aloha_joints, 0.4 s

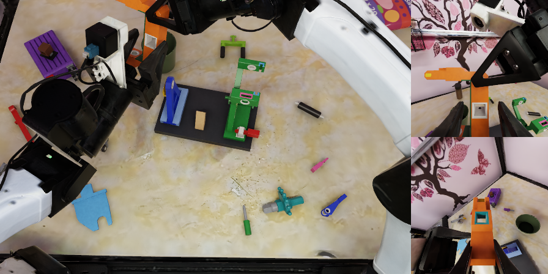R joints 34 115 119 -39 -38 7, 389 90 311, 19 87 -46, 80 -41 -44, 28. L joints -31 69 34 38 -3 0, 349 112 282, 89 -45 6, -45 -89 -1, 50. Camera -2 12 712, 41 1 -91, 1 -100 -1
[-0.535, 1.196, 0.589, 0.656, -0.059, 0.003, 0.54, 0.594, 2.014, 2.074, -0.675, -0.659, 0.114, 0.30]

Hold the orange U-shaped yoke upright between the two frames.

[-0.525, 1.258, 0.640, 0.685, -0.055, -0.007, 0.55, 0.596, 2.007, 2.070, -0.668, -0.657, 0.115, 0.00]
